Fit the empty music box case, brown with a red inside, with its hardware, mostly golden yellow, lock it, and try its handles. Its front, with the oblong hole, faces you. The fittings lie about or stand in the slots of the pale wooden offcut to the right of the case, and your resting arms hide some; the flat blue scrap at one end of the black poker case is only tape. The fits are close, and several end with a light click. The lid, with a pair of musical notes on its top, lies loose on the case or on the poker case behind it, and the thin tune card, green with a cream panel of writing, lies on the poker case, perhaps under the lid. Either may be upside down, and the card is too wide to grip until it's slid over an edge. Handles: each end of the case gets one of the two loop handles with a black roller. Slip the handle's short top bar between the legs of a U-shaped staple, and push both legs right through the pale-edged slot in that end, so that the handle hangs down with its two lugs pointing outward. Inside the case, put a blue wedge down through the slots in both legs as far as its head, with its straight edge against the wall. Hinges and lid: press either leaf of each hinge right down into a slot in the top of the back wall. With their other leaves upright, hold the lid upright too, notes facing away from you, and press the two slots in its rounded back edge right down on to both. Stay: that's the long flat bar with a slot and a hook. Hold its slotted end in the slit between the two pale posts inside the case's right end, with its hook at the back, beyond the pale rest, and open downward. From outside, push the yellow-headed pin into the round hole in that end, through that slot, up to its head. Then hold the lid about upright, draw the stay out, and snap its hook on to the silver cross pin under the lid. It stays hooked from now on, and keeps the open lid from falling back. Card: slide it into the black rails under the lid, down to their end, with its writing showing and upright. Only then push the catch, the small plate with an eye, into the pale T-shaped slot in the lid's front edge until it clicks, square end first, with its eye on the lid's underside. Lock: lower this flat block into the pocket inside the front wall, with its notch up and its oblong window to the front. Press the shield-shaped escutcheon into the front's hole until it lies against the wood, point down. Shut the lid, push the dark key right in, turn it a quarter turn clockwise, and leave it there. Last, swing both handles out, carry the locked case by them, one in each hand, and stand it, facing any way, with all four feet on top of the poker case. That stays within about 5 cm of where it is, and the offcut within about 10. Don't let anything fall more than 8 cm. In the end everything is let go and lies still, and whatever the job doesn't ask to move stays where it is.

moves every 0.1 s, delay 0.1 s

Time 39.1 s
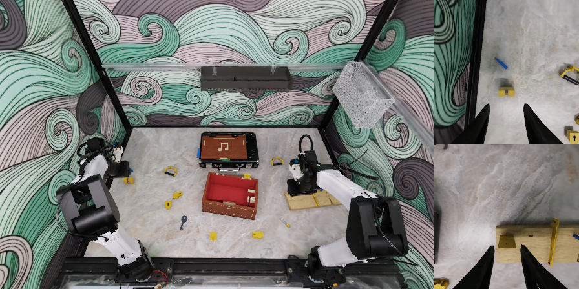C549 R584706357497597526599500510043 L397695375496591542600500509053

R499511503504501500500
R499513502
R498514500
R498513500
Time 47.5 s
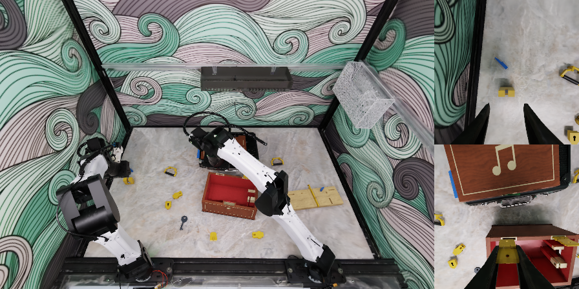C549 R503684374510595529598495482028 L397695375496591542600500509053

R505502496498500497490
R505500495498500498490
R505501495498500498490
R504501495498500498490
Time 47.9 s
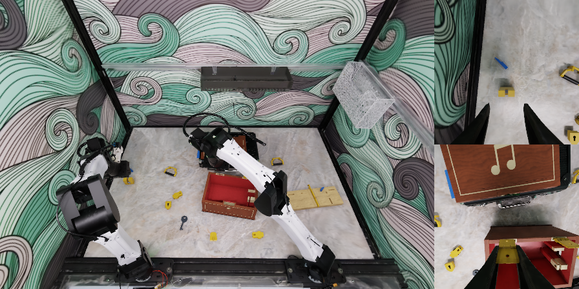C549 R503685374512595529598493482028 L397695375496591542600500509053

R503498496
R502495497
R502495497
R503496497
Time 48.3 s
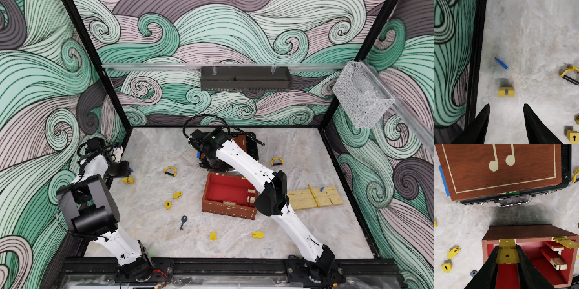C549 R504686373513595528598492482028 L397695375496591542600500509053

R503496498
R503496498
R503496497
R503496497
R503497497
R503497497
R503497497
R503498498
R503499498
R503501498
R503501498
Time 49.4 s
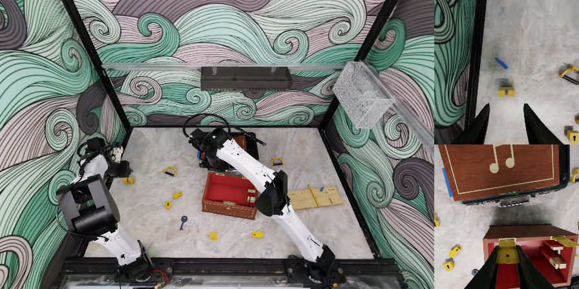C549 R504685373512595529598493482028 L397695375496591542600500509053

R505505494497499497490
R505505494497499497490
R505505495497499497490
R502502497
R501501498
R501501498
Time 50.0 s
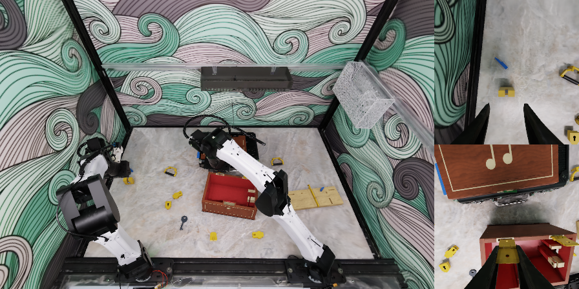C549 R505685373514595527598491482028 L397695375496591542600500509053

R501501498
R502502497
R502502497
R502503497
R502503497
R502503497
R502503497
R502503497
R502502497
R502502497
R502502498
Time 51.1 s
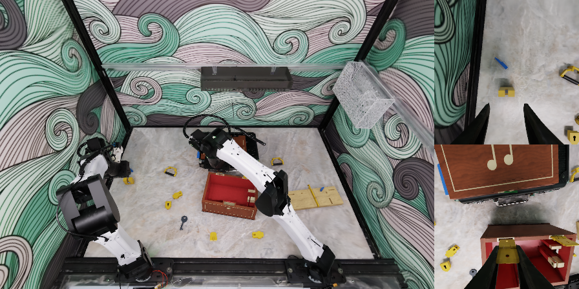C549 R504685373513595527598491483028 L397695375496591542600500509053

R502502498
R503502498
R503502498
R501500498500501500490
R500499497501502502490
R499498498501502502490
R495491502504502505490
R493492505504502505490
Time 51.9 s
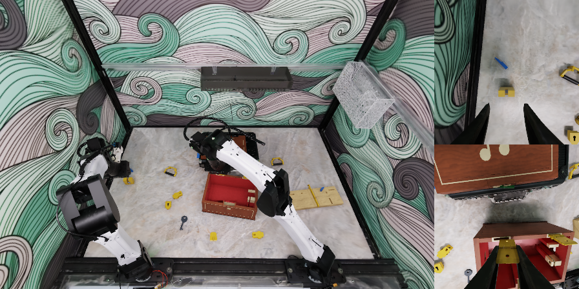C549 R506687371516596525598488483028 L397695375496591542600500509053

R493492505504502505490
R493492505504502505490
R493492505504502505490
R493492505504502505490
R493492505504501505490
R493493505504501505490
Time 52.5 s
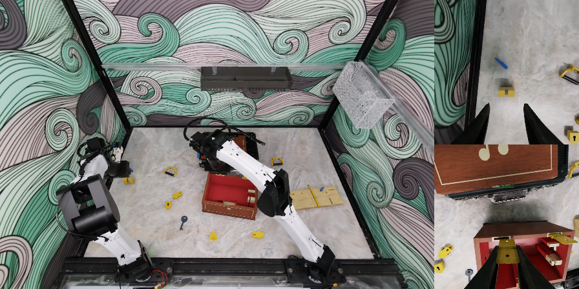C549 R506687371516596525598488482028 L397695375496591542600500509053

R493493506504500505490
R494497506503500504490
R494502507503500503490
R493506507502500502490
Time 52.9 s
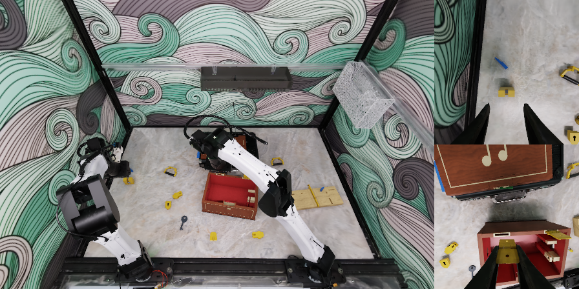C549 R506684370514596526598490481028 L397695375496591542600500509053

R492505508503500503490
R492502508503500503490
R494502507502500502490
R496501505
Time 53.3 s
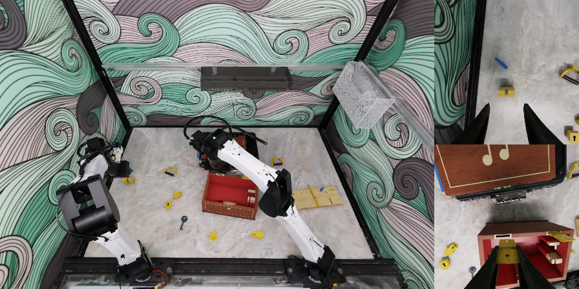C549 R505685371513595527598492481028 L397695375496591542600500509053

R497501503
R499505502
R501508500
R502509500
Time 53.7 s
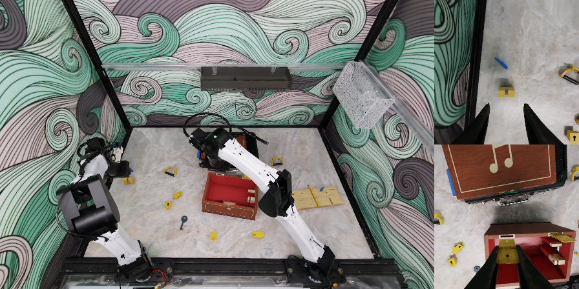C549 R504683372511595529598495481028 L397695375496591542600500509053

R502506500
R502503500
hold
hold
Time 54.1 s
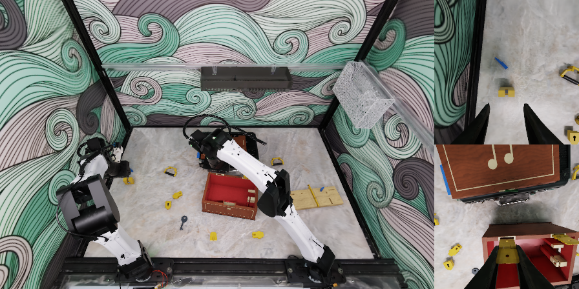C549 R504685372512595528598493481028 L397695375496591542600500509053

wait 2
R502502497496499498490
R502502497496499498490
R502503496496499499490
R506503493495499497490
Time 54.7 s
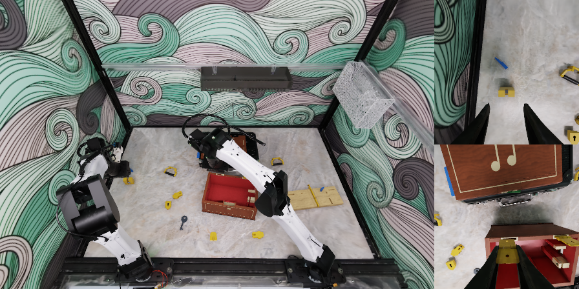C549 R503685373511595528598494481028 L397695375496591542600500509053

R507502493496499497490
R506501494497499497490
R506501494497499497490
R506501495497499497490
R506501495497499498490
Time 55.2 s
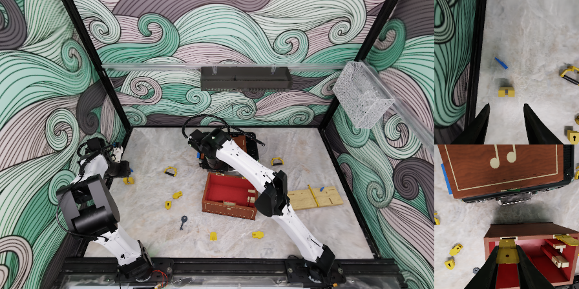C549 R503685372511596527598494482028 L397695375496591542600500509053

R506501495497500498490
R506501495497500498490
R505498497
R505498497
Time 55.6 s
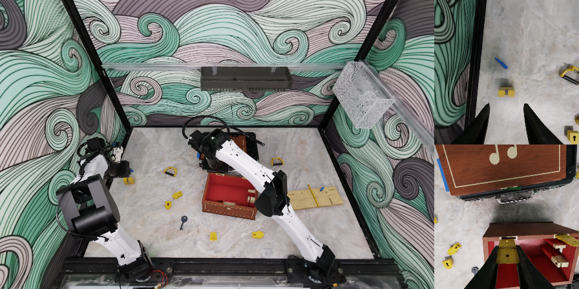C549 R503686372512596526598493483028 L397695375496591542600500509053

R505498497
R505498497
R504498496
R504498496
R505499496
R505500495498500497490
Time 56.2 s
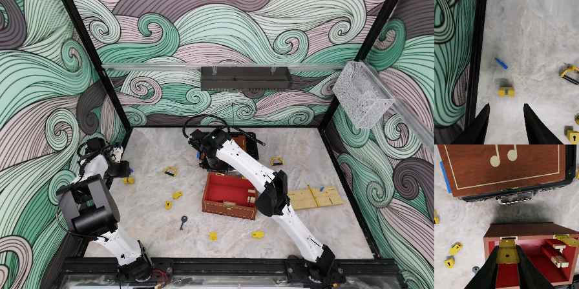C549 R503685372511596526598494483028 L397695375496591542600500509053

R506501495498500497490
R506501495498500497490
R506501495498500497490
R506501495498500497490
R505501495498500497490
R506501495498500497490
R506501495498500497490
R508505492496500495490
R508504493496500496490
R507502494497500497490
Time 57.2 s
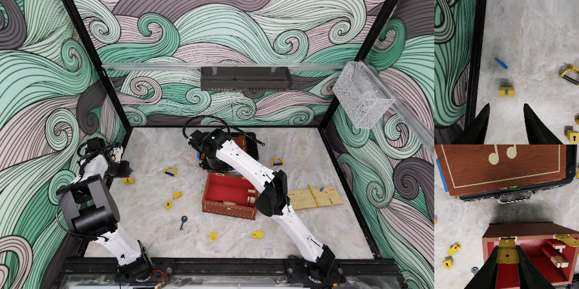C549 R503687372512596525598492483028 L397695375496591542600500509053

R506499494498500498490
R505498495
R504496496
R504493495
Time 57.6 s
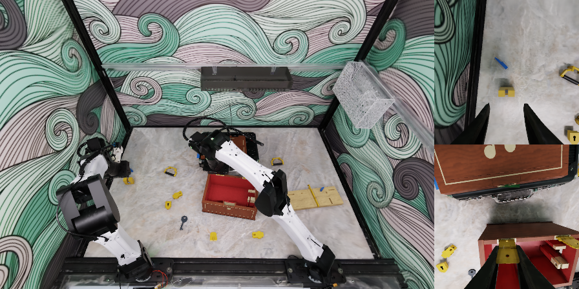C549 R504688371514596524598490483028 L397695375496591542600500509053

R504494495
R504494495
R504495496
R503497496
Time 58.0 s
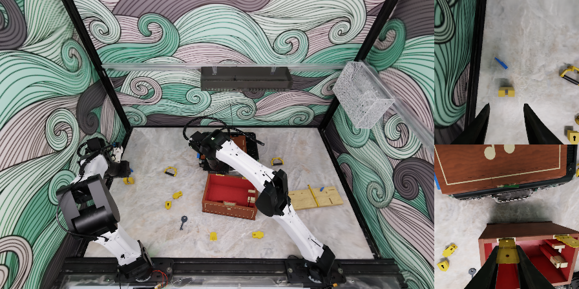C549 R504687371513596524598491483028 L397695375496591542600500509053

R502500497
R502502498
R502501498
R502501498
R502501498
R502501498
R502501498
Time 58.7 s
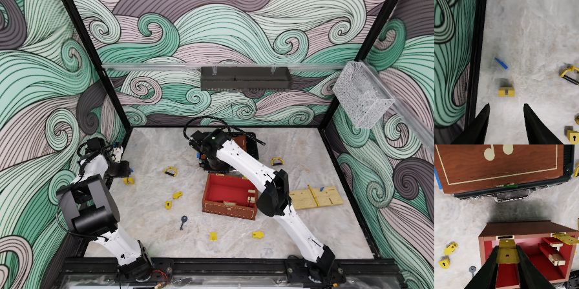C549 R504686371513596524598491483028 L397695375496591542600500509053

R502502498
R503503497498500498490
R503504497498500497490
R503504497498500497490
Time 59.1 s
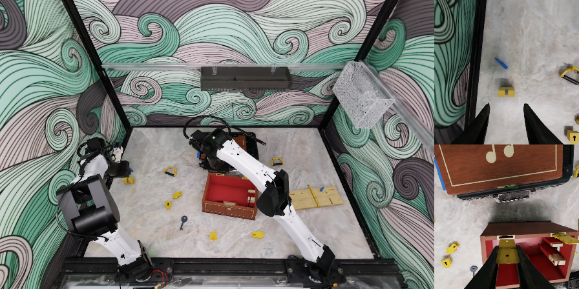C549 R504685371512596525598492483028 L397695375496591542600500509053

R504506497497500497490
R506509496496500496490
R506509495496500495490
R506506495497500496490
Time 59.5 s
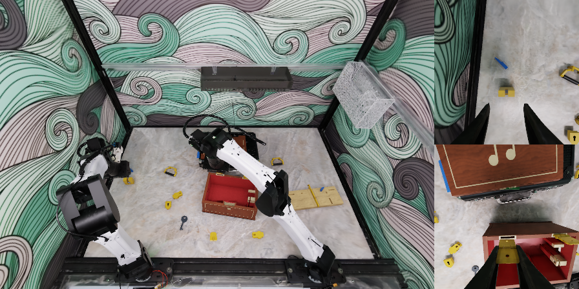C549 R503686372511596525598493483028 L397695375496591542600500509053

R506502495497500497490
R506500495498500497490
R507498495498501499490
R507496495499502500490
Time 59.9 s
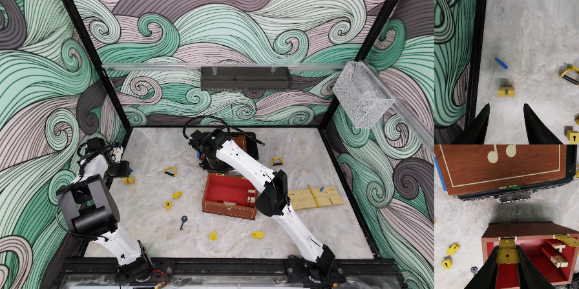C549 R503687371512596525598492483028 L397695375496591542600500509053

R507495496
R504488497
R503484498501501503490
R503484498501501503490
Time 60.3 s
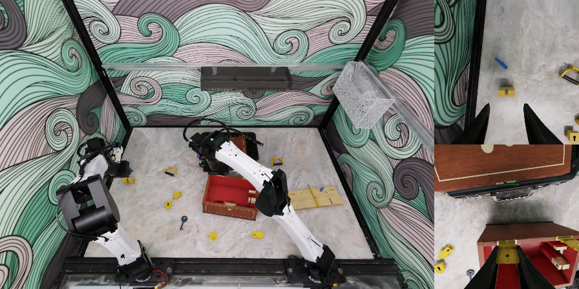C549 R504690371515596523598489483028 L397695375496591542600500509053

R503484498501501503490
R503484498501501503490
R503485498502501503490
R503488499
R501495500
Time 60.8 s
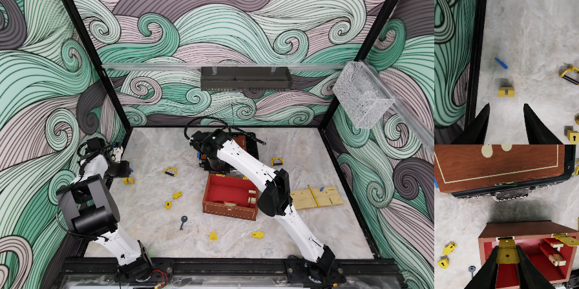C549 R506686370513597523598491482028 L397695375496591542600500509053

R497501504
R496506505
R495505505
R495505505
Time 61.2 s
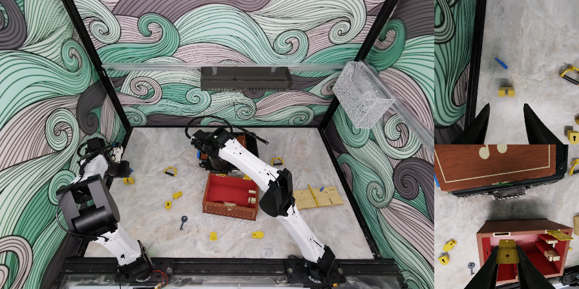C549 R506684369513597523598491482028 L397695375496591542600500509053

R495504505
R494503506
R493501507502500503490
R493500507503500503490
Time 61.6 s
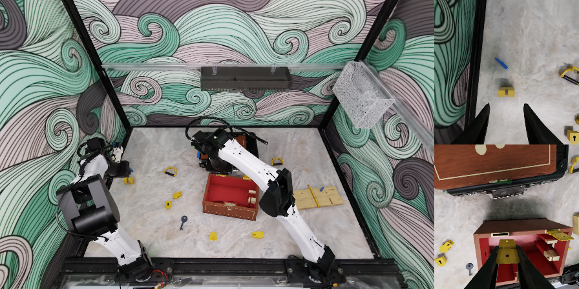C549 R507685369514597521598489482028 L397695375496591542600500509053

R493500507503500503490
R493501506502500503490
R493501506502500503490
R493501505503500497490
